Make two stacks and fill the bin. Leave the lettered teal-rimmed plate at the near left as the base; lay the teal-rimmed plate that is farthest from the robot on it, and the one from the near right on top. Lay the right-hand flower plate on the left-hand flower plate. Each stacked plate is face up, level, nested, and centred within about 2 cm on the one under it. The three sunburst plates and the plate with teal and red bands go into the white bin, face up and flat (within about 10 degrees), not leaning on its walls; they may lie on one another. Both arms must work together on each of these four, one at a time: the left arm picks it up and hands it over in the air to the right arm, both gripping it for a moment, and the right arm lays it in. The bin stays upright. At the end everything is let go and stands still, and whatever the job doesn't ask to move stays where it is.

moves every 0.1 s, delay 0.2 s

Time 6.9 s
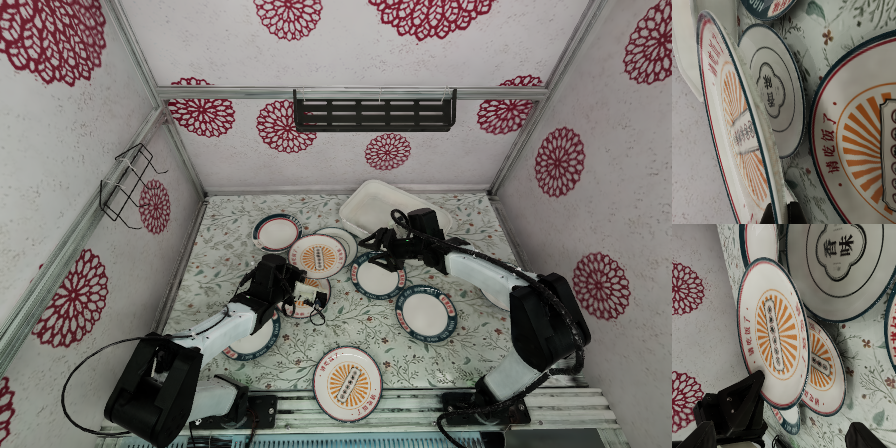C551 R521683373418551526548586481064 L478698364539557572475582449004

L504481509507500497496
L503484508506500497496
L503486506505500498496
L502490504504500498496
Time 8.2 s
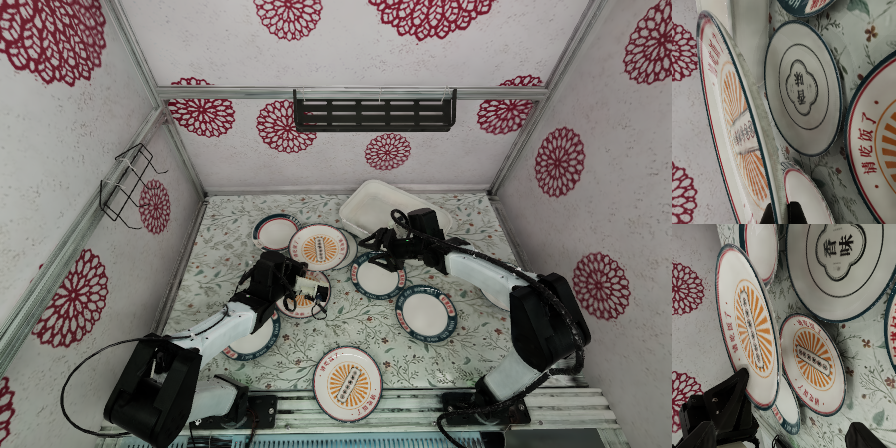C551 R521683373418551526548586481064 L479693367541550576477587455004

L500503499
L500503499
R496502501 L500503499
R491504503 L500503499
R476509508 L500503499
R462511512501500501500 L500503499
R456511515502501502500 L500503499
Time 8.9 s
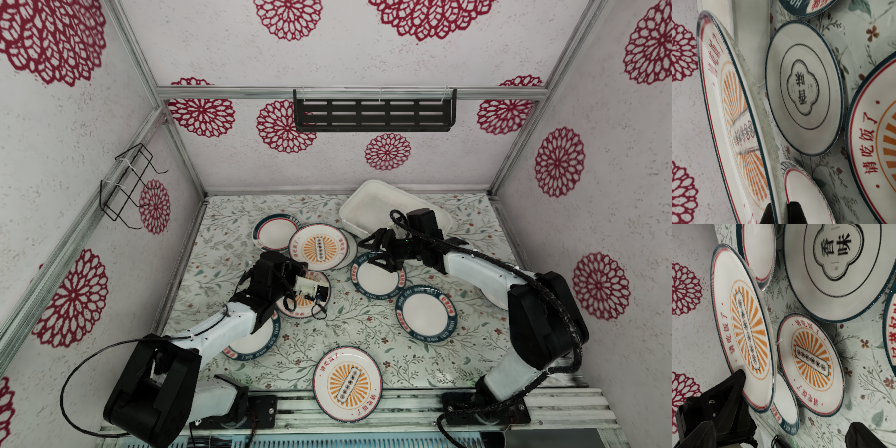C551 R519685374419552525549585480064 L479693367541550577478587455004

R458509516503502503500 L500502499
R471506515504503503500 L500502499
R482503513504503503500 L500502499
R493501510504503503483 L500502499
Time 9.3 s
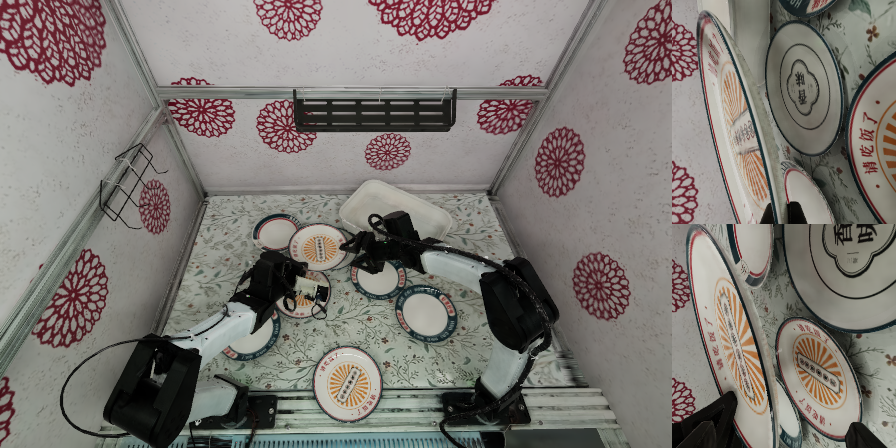C551 R506691376418553522549585480064 L479693367541550577478587455004

R497498507504503502483 L500502499
R498497505503502502467 L500502499
R499499503502502501476 L500502499
R499500501501501501463 L500502499
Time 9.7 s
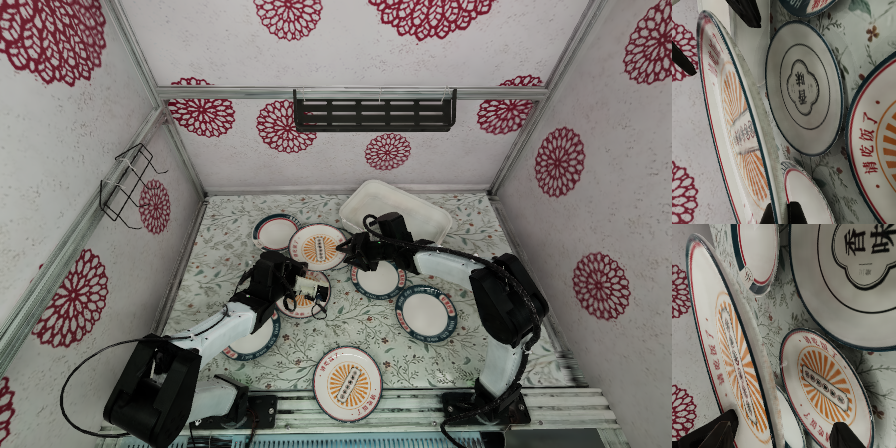C551 R505692378418551525547586481037 L479693367541550577478587455004

R499501501501501501476 L500502499
R499501501501501500491 L500502499
L500502499
L500502499
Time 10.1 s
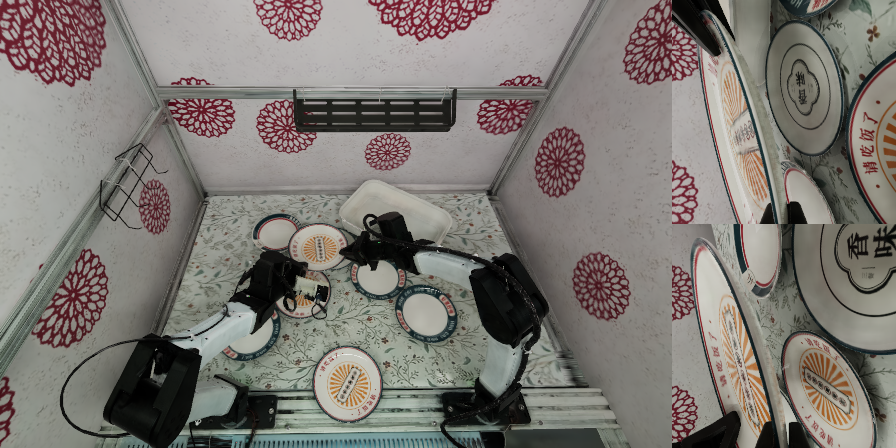C551 R505692378418551525547586481004 L479693367541550577478587455004

L500502499
L500502499
L500502499
L500502499
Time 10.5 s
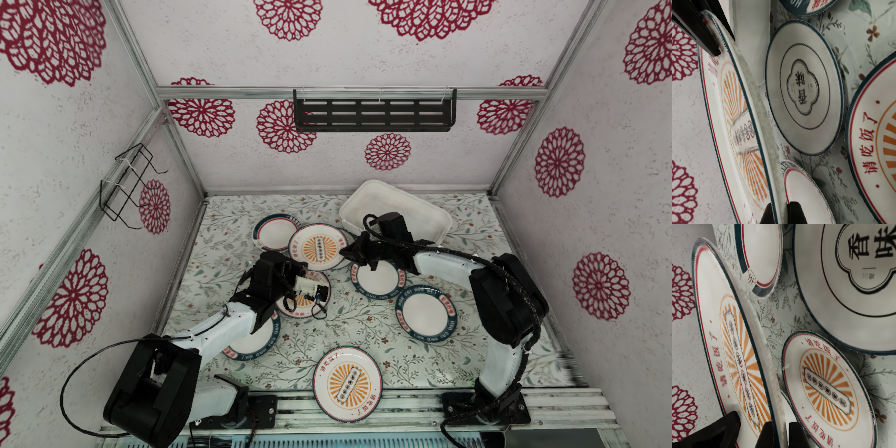C551 R505692378418550526547586482004 L479693367540550577478587455004

L500502499
L500502499
L500502499
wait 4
L500501499500500501521
L500500499500501501522
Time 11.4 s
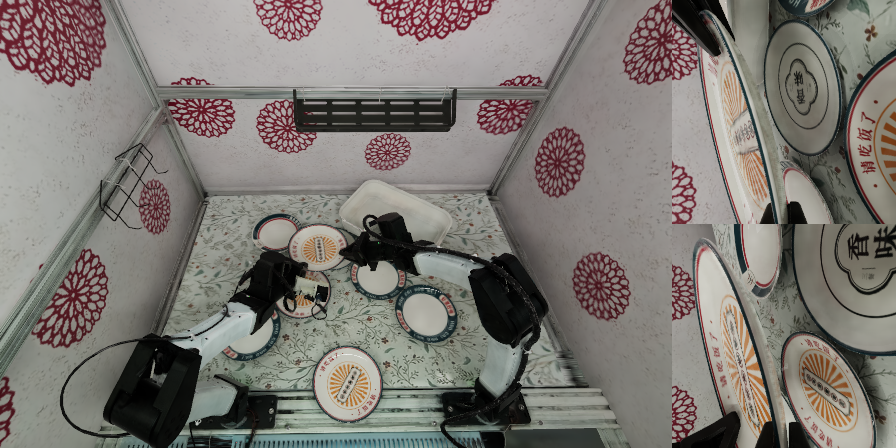C551 R504692378418551526547586482004 L479693367540550576478586455004

L499499496500501501529
R501496500 L496497494500500501514
R501495499 L490491485499499501507
R501495499 L485487477
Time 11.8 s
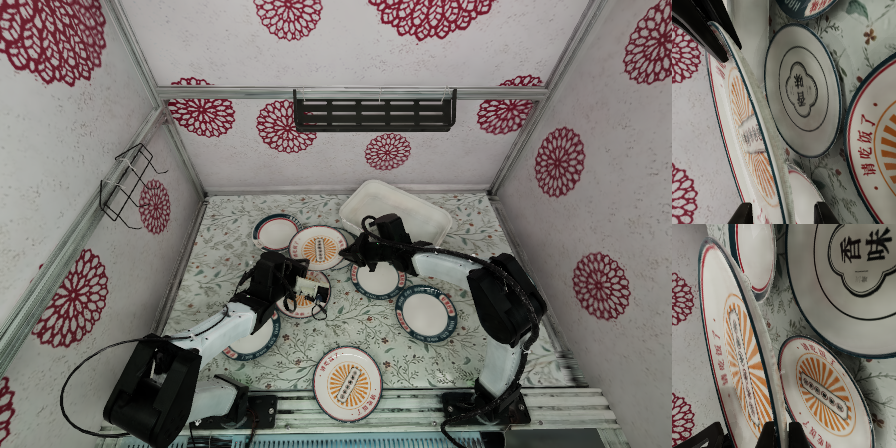C551 R504693378419552527548585480004 L479693366541550576477587456037

R505495503501499501496 L484491474498497501500
R509495506501501500497 L486501474496495502500
R526496520499506497497 L489516471492488503500
R541496533498512495497 L489523468491481503500
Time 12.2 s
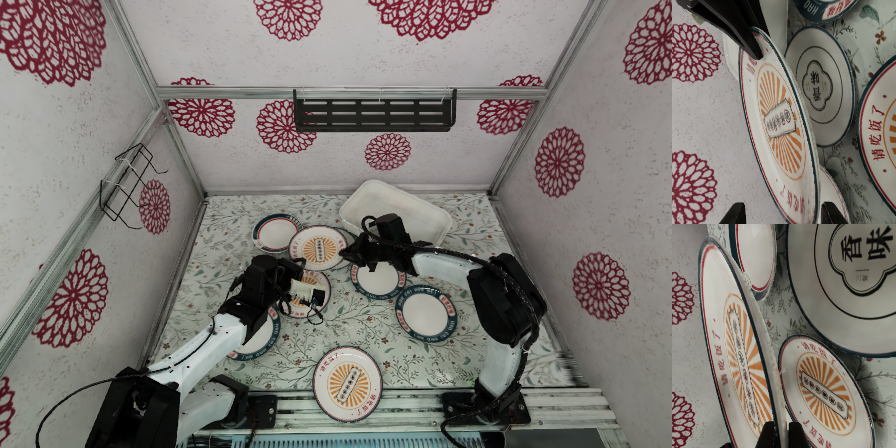C551 R505693378419552527548586480004 L477685360542545579479589460037

R556496547497517492497 L487525462491473503500
R564495555497520490497 L481525461492466503500
R567498557495521488497 L475525463493462503500
R569504555492522487497 L469525466494458503500
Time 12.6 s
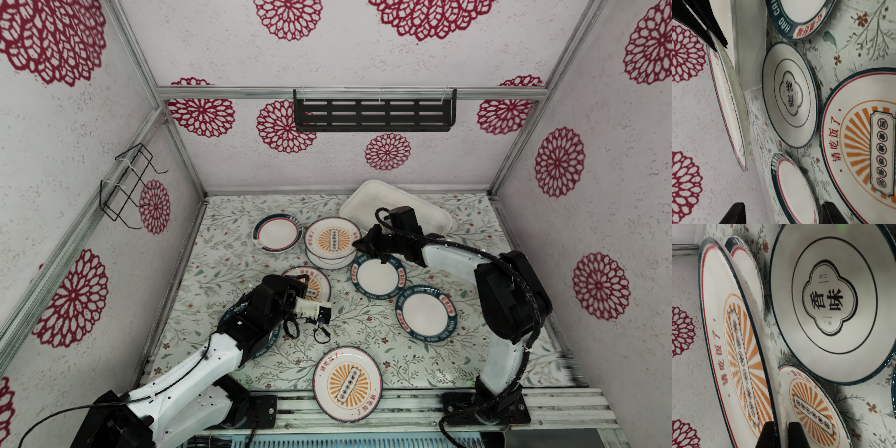C551 R519691391426556538547583470004 L482690347535551579481586453037

R568509550490521487497 L465528475496460503500
R567510546488521487496 L465528483498464503500
R557510537489517489497 L468522495502472502500
R548508529490515491497 L473519502504479502500
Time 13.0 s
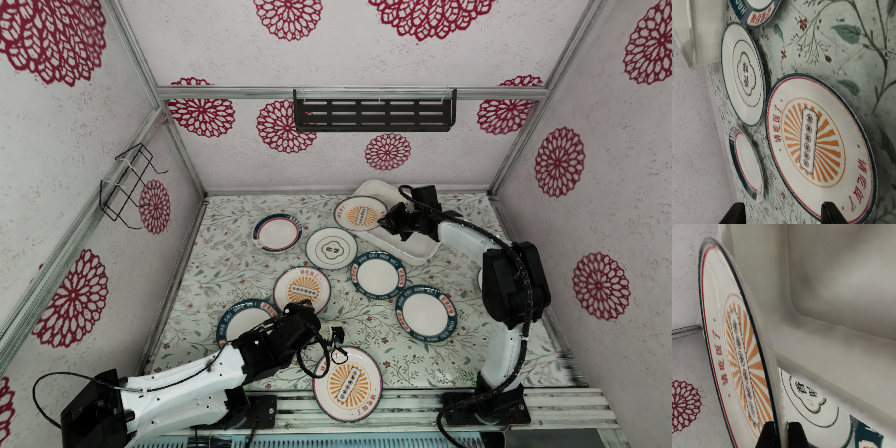C551 R540691411442564551546577455004 L481700335513559580492581442037

R531512514491510493497 L480510504505485500500
R519514505493506495497 L486504505505490500500
R511526499494503497497 L491497505505493499500
R506536499496502498497 L492495504505494500500
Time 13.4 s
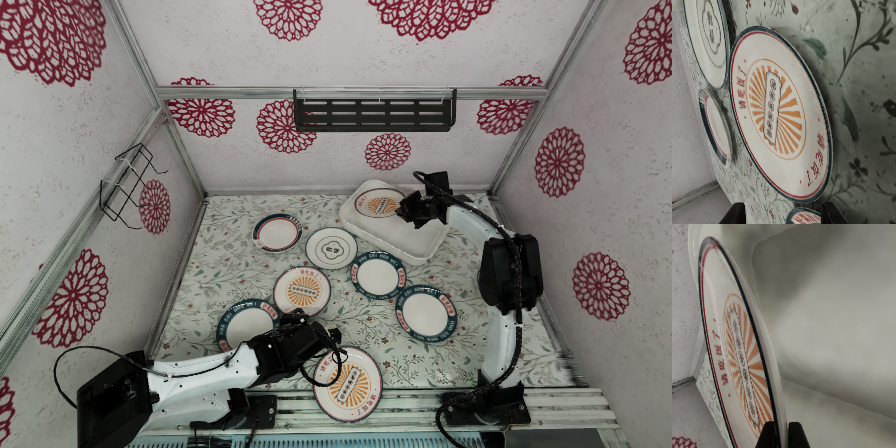C551 R551693419453571553545571445004 L476706334501559580498580441037

R504541499497502498497 L491495504504494501500
R503544499498501498497 L491496504504494502500
R504535502 L491496503503495502500
R503525504 L492497503503496502500
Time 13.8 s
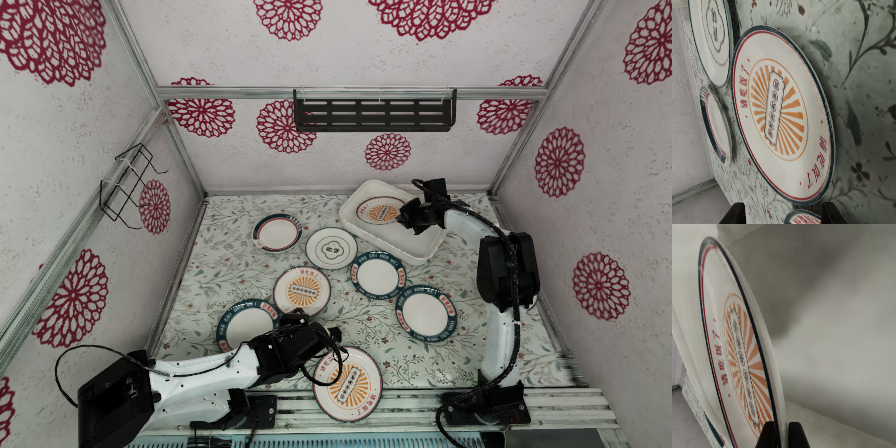C551 R552704418454573550545568442004 L476706335501558581501581442037

R502518505502501499514 L494498502502497502500
R502518504 L495499501
R503520503501501499507 L496500500
R504527499 L498501500
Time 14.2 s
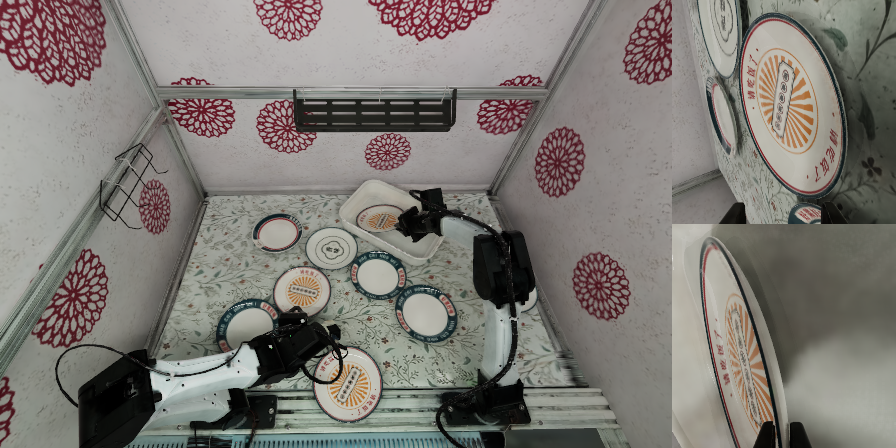C551 R552709419454572552545569444016 L474705336497556583502583444037

R504528496497501498500
R504525495496501498500
R504519496496501498500
R504515496496502498500
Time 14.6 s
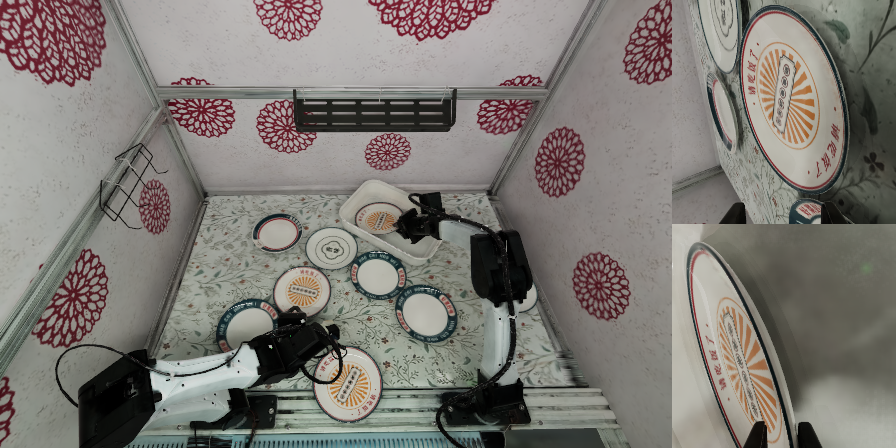C551 R552713420454571553545571445014 L474705336497556583501583444037

R504514495496501498500
R504514495496501498500
R505515495495502498500
R504515494495501498500
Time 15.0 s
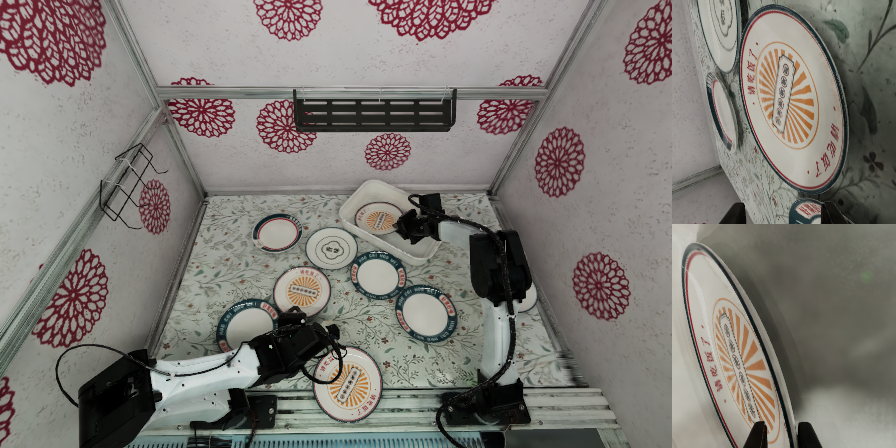C551 R552713420453570554545571446014 L474705336496556583501583444037

R504514494496501498500
R504511494496501498500
R503507495497501499500
R502504497
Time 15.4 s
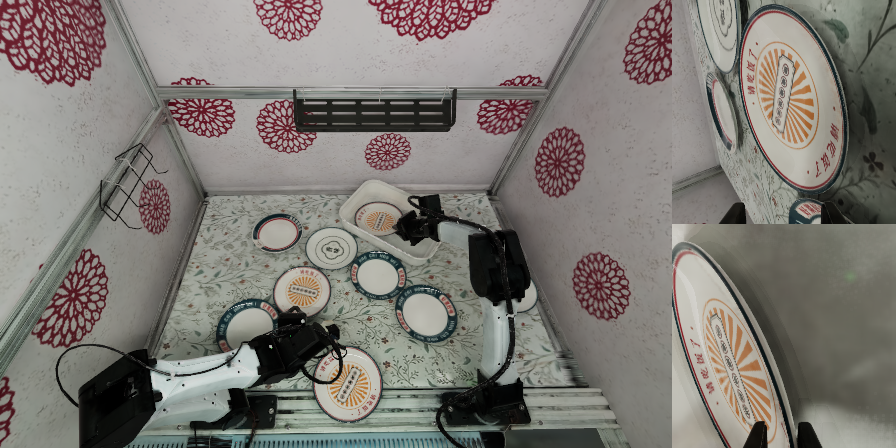C551 R552716419454572552545570444014 L474705336496556583501583444037

R501503498
R500502498
hold
hold
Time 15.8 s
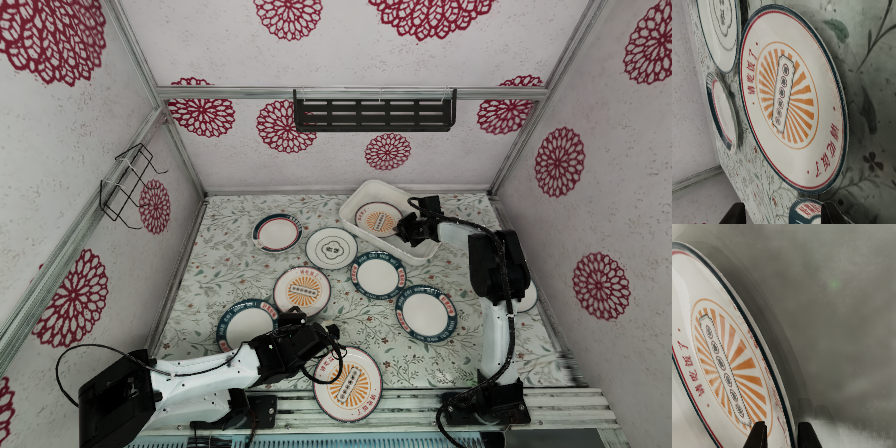C551 R552716419455573552545569443014 L474705336496556583501583444037

hold
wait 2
R502497499 L502508500
R503494497 L503516501
R506488493 L505530502
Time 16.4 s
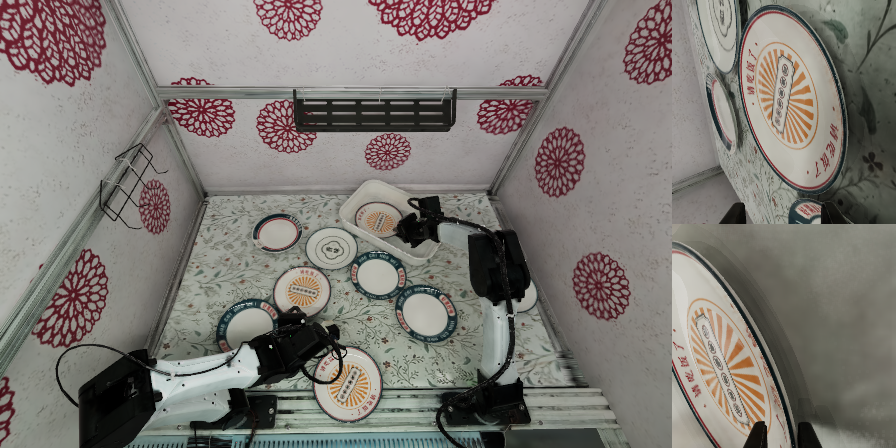C551 R553717418455573551545568442014 L474705336496556583501583444037

R508480490 L506539503
R508473492 L506532504501500497500
R507466494 L509517505503500494500
R505452497503499500500 L510502513504500492500
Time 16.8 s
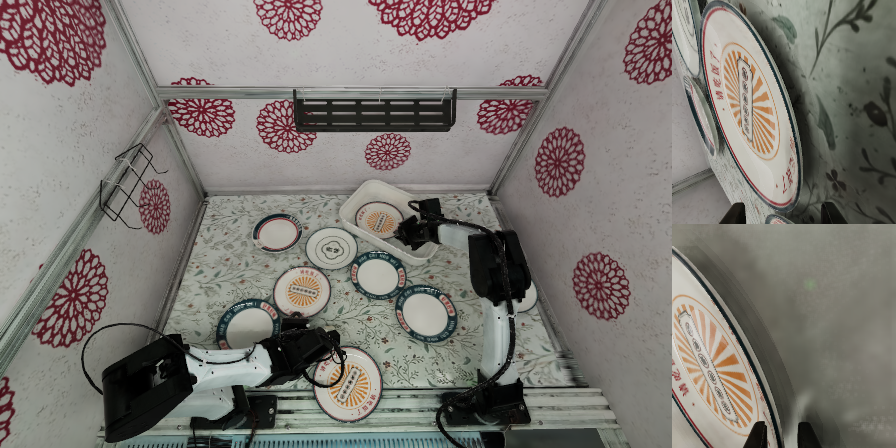C551 R554718416455575549545566440013 L473718335493559580495580441037

R502438499503499500500 L508499519504500493500
R496420494505495501508 L503501522502500496500
R491407489508492502508 L501502523
R480407467509484504517 L503501517
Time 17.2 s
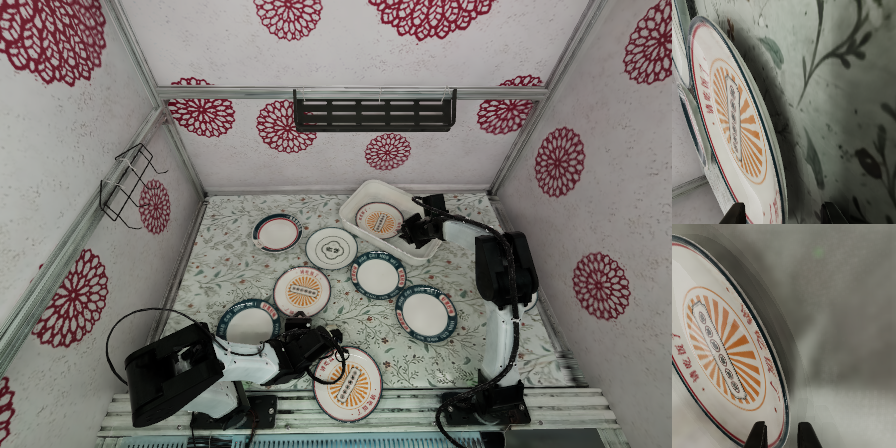C551 R555709415456576548545565439016 L475719340495557582500582443037

R470414448510477506513 L504501511
R461434431509470509519 L504501505500502499495
R452454419509465510513 L503501502500501499495
R448474415507462512519 L502500502500501499475
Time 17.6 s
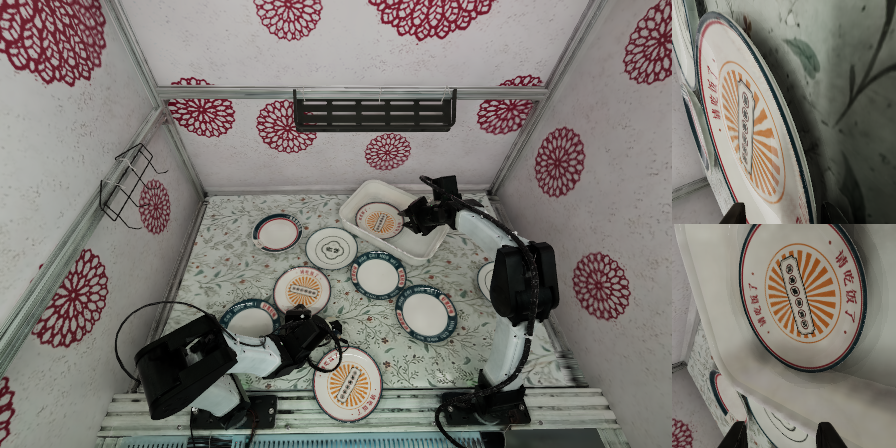C551 R550684405445569548549573452039 L476719344496556583501583444035

R448482416508461513513 L501499502500500499478
R454481425509464513513 L501498502500500499477
R458477434510468514506 L500497502501499499488
R468474453511475513500 L500482502
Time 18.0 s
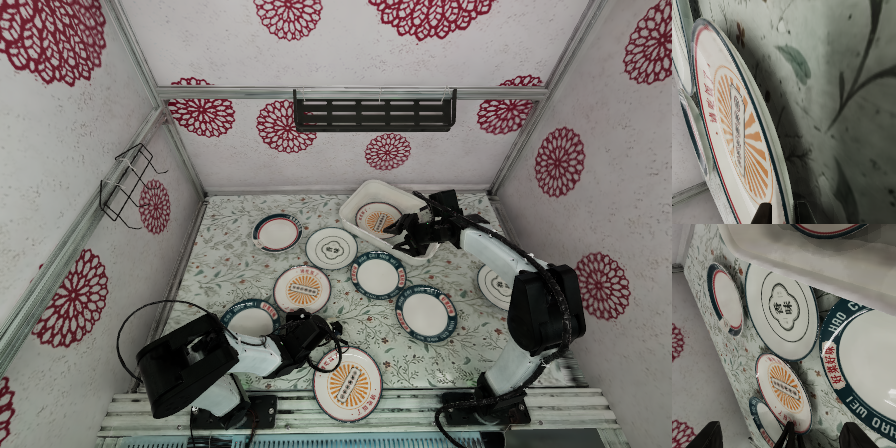C551 R537684379426563525555577469060 L476720344497557582500582443004

R476476466510481511500 L500467502
R481482482509487508500 L502447503
R482489490508491506500 L502435504
R481494495507494505500 L510441507502499502496
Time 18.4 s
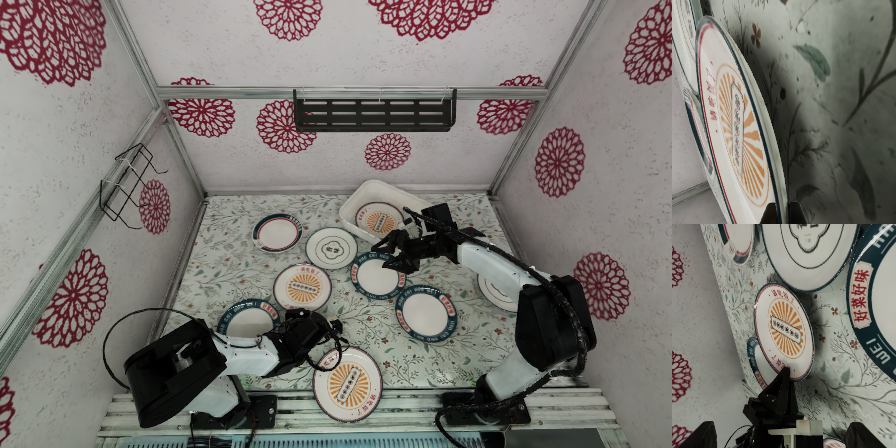C551 R529682368418556513553583481063 L477712344499556583502583444004

R480499497506495505500 L515454509502499504496
R484499499505497504500 L521475511502499506496
R489498501504498503500 L524486513504498506496
R493495501503499503500 L520491511505498504496
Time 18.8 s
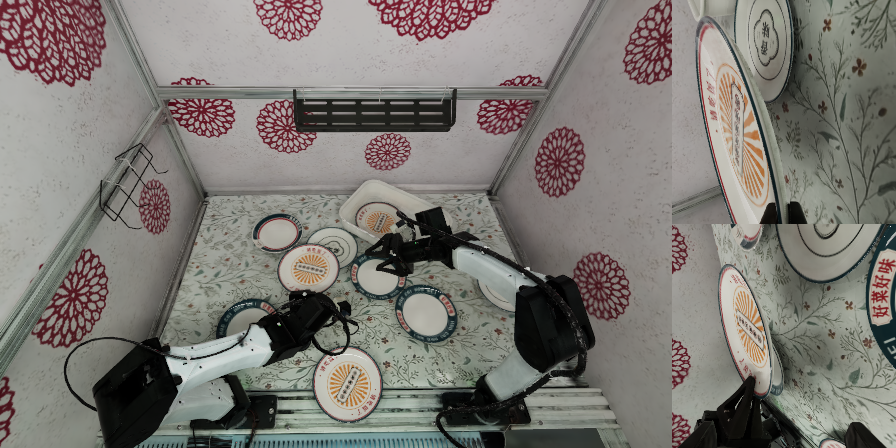C551 R525683366416553511552584486063 L483695349500555584503584445004

R496494502503499502500 L514489509506497501496
R496495500503499502500 L506485507507497499496
R496495500502498502500 L504483506508497498496
R497496499 L503483505507497497496
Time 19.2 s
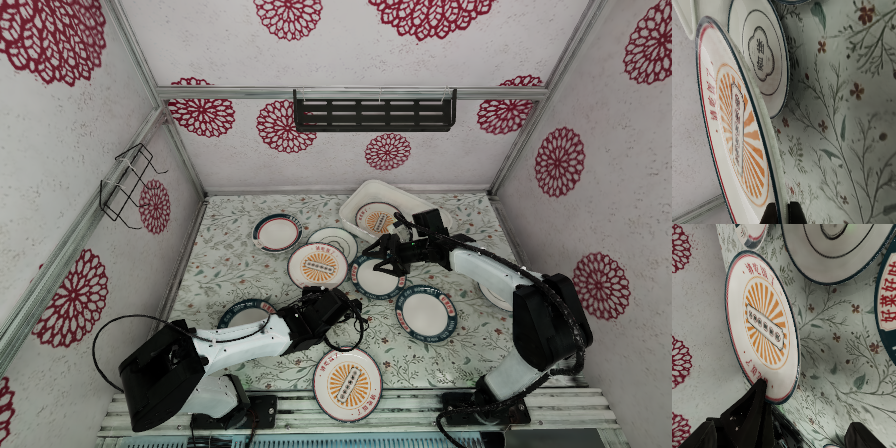C551 R524683367416552512551585487063 L488697351498556583498583444004

R497496499 L504484505507497497496
R497496499 L504484504507497498496
R497496499 L504484504507497498496
R498497499 L503486504506498497496
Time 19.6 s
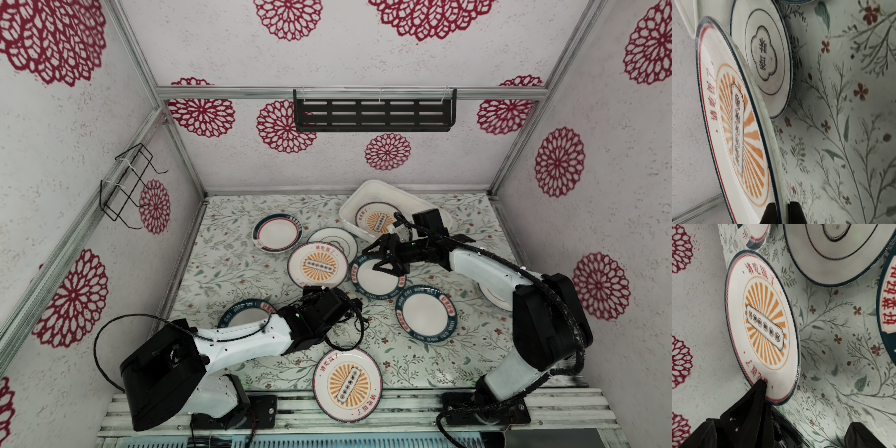C551 R523683367415552512550586488063 L488697351497555584498584445004

R499497499 L501491504504498497496
R499498500 L500495502502498498496
L499497501
hold
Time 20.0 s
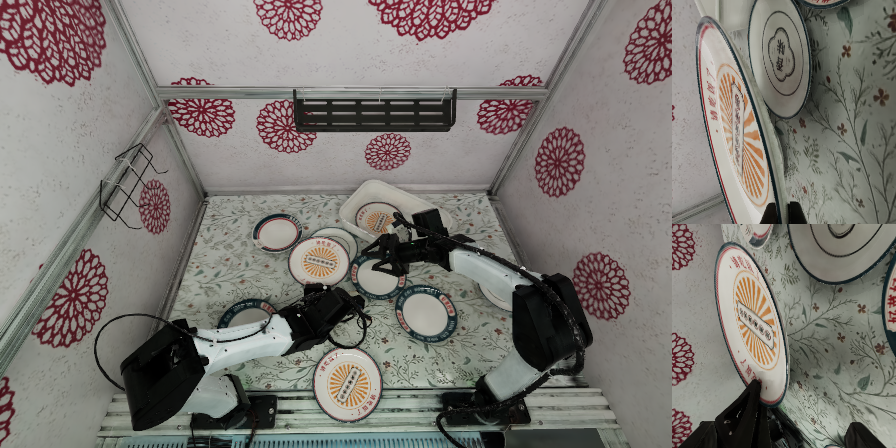C551 R523683366415551511550586489063 L489694352497551586500586449004

hold
hold
hold
R495501502
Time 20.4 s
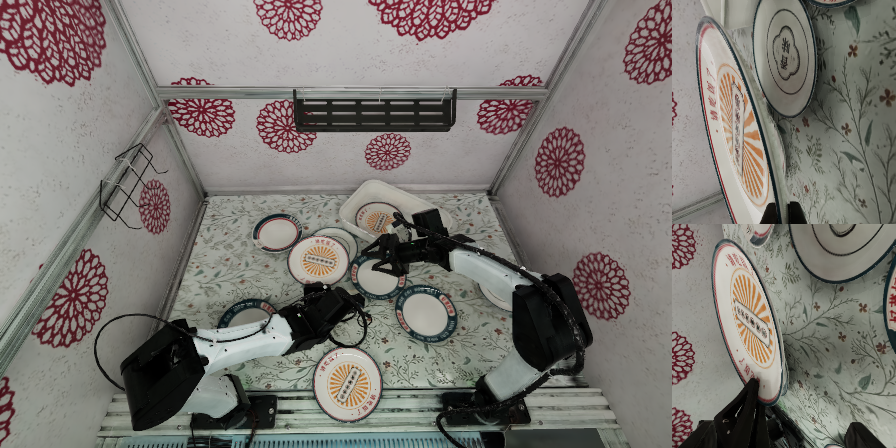C551 R523683366415551511550586489063 L489693352496550586501587450004

R490503503
R475509505501501501500
R463513509501502503500
R459515512502503503500
R461515515502504503500
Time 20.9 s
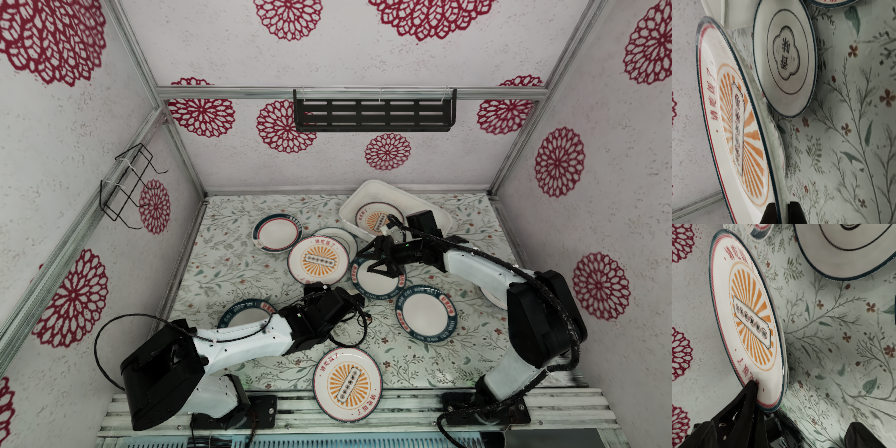C551 R516685366414550508549587491063 L489693352496550586501587450004

R474511516502506503500
R484506516503506503500
R494501514503506502483
R500501511502505501483
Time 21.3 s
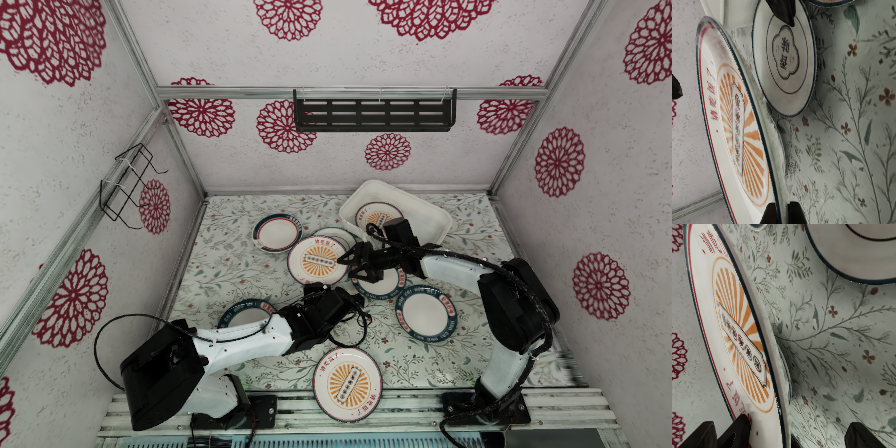C551 R505692366412548507547588491063 L489693352496550586501586450004

R502502508500505500467
R503504506499504499476
R503505505499504499464
R504506505499504499476
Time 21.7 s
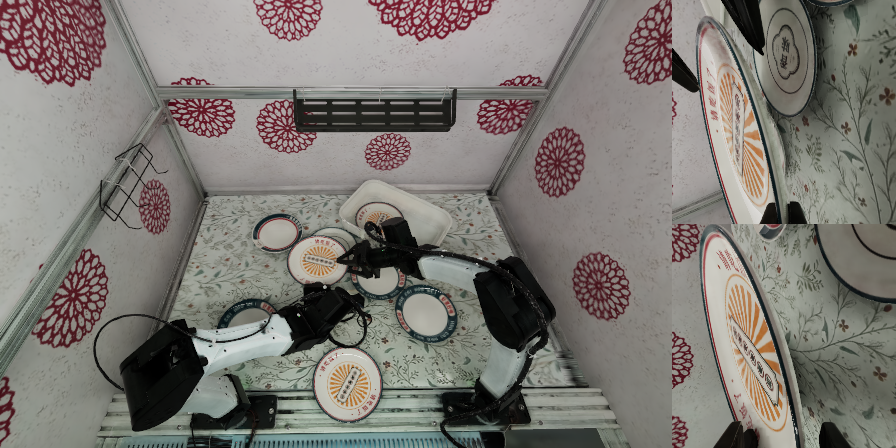C551 R504691368412546510545589493024 L489693352496550586501586450004

R503504504499503499491 L502502499
R503502504499504500500 L502503499
R503502504499504500500 L502503499
R503502504499504500500 L502503499
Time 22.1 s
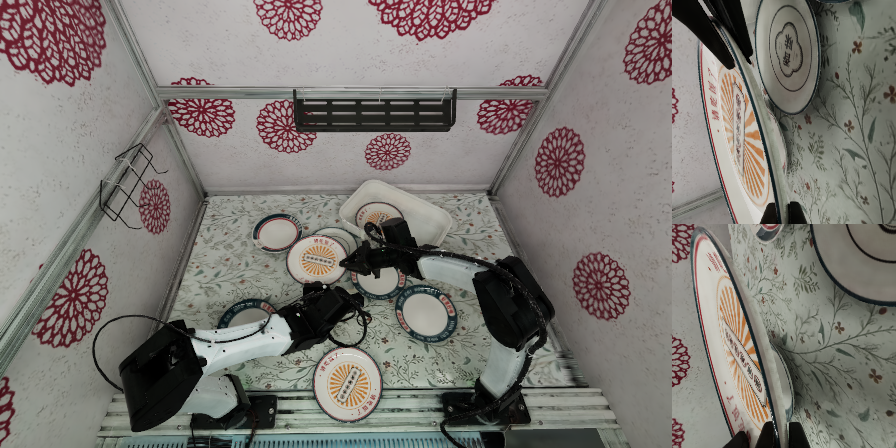C551 R505692368412546510546589493004 L488693352495550587502587450004

R502500503499503500496 L502502500
R501499503 L502501500
R501499503 L502501500
R500499503 L502501500
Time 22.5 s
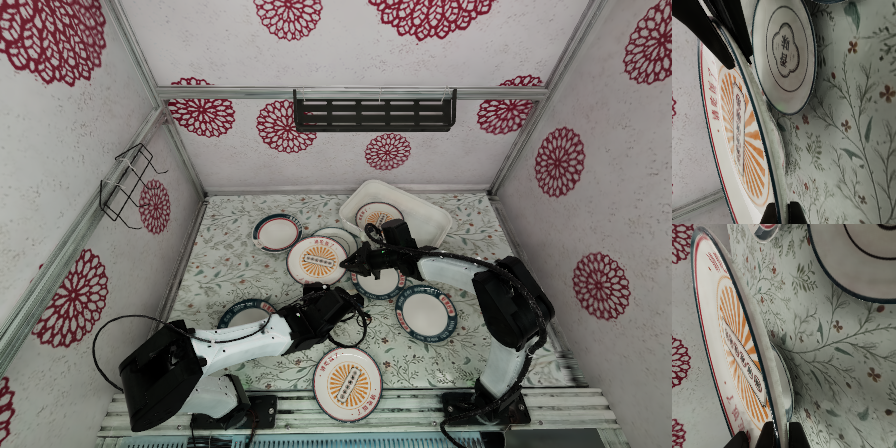C551 R505693368412546510546589492004 L488693352496551586501586449004

R500499503 L502501500
R500499502 L502501500
R500499503
R500499503
R501499503
R500498503
R500498502
R500498502 L501500500500501500522
R500498502 L501500500500501500522
R499498501 L500499496500501500529
R497495495504494501496 L495501492498500503513
R496495493504492502496 L492496481498499504507
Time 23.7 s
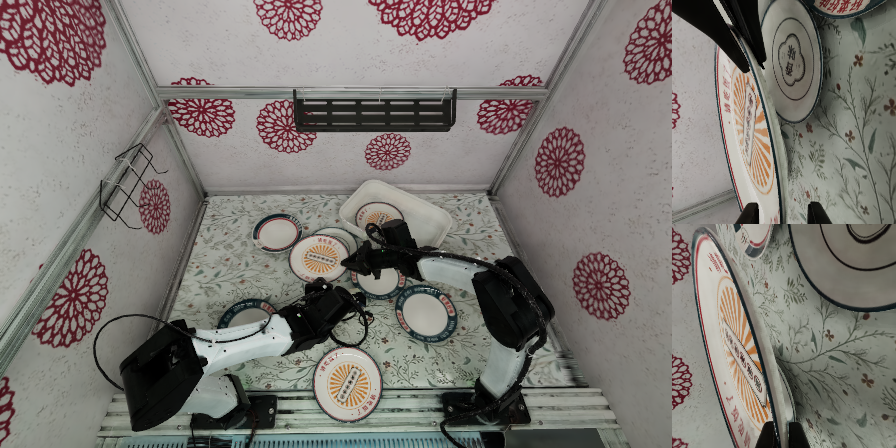C551 R506694370414549516547587484004 L491692353499549587504587451030

R496495493504492502496 L490490473498498505500
R501491498504495501496 L488488468499498505500
R506488505503499500496 L485490469499496505500
R522486522501507496496 L484501459498496507500
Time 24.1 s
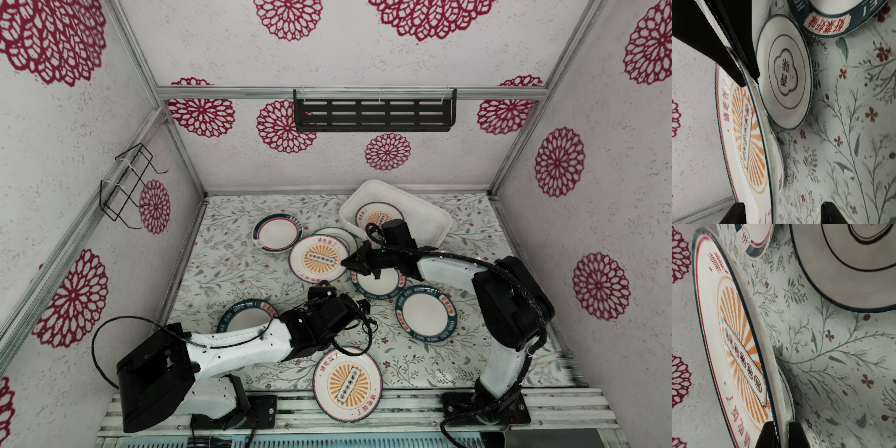C551 R505694369413548514547588488004 L495689346504550587503587450037

R537484537499514494496 L486507448498497508500
R552487551497521490496 L488510433498498508500
R561494557496525488496 L486510427499497508500
R564500558494527486496 L483511426501496509500
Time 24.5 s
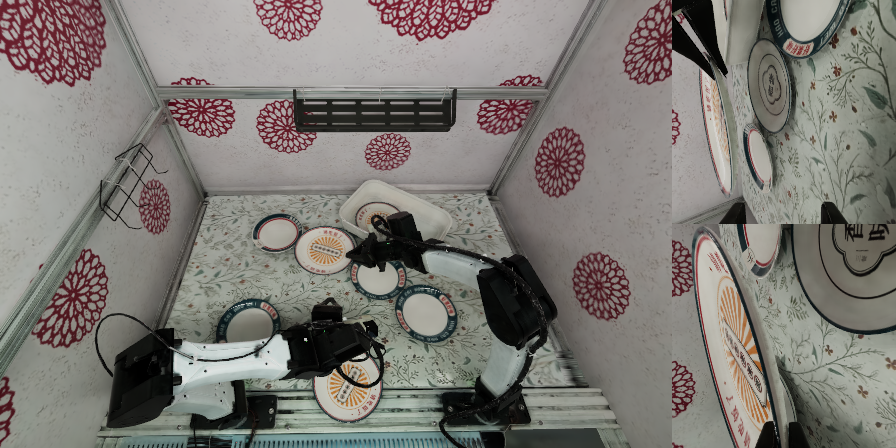C551 R513689380417550523547587484004 L500690328511553584501585447037

R565509558491528485496 L479509429503494509500
R565516557487528485496 L477505434504494508500
R566520556485529486496 L479501436505494506500
R561519548485527488496 L480500442504494506500
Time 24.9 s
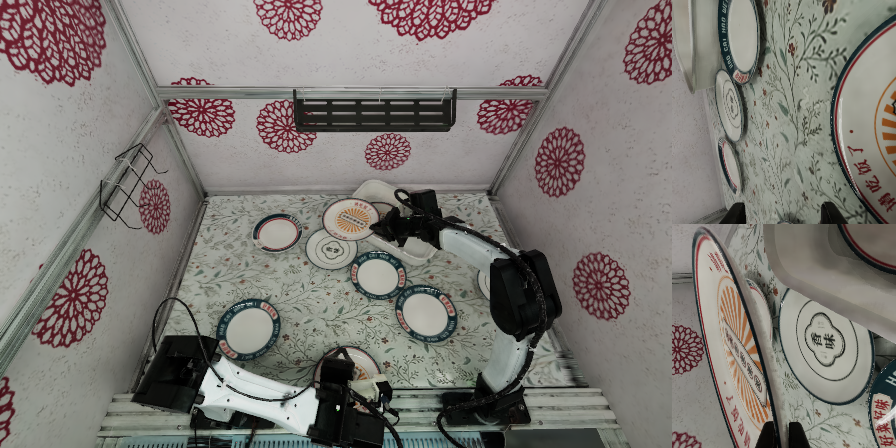C551 R532685401431558543550581470004 L506696298516557581496582443037

R556517541486526490496 L482500446505495507500
R542516526487520492496 L482505465506494508500
R530515515489515494496 L482509480507495509500
R518524504491509495496 L481510500509495510500
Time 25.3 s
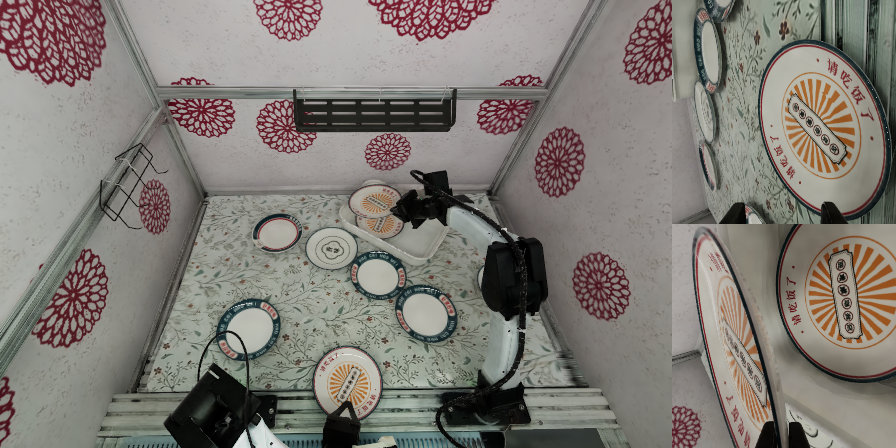C551 R548687418448567553547574452004 L509700273520560578497580440037

R511532499492506497496 L482508511509496510500
R508541497494505497496 L484501515509497509500
R507549497495504498496 L485497516509498508500
R507548498496504498496 L485494517510499509500
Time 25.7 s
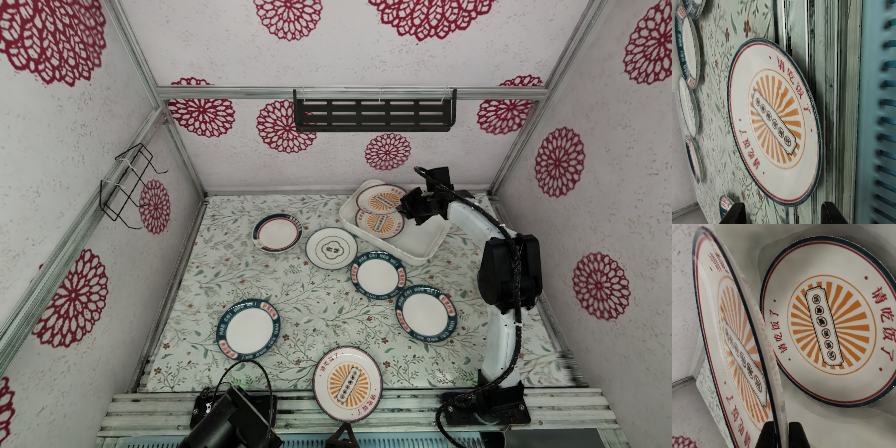C551 R551691420452571552546571446004 L508706268517560578498579439037

R506542500497503498496 L484494517510499510500
R505532502499503498496 L484493518510499510500
R505526502500503499496 L484493518510499510500
R505525502500503499514 L484492517510500510500
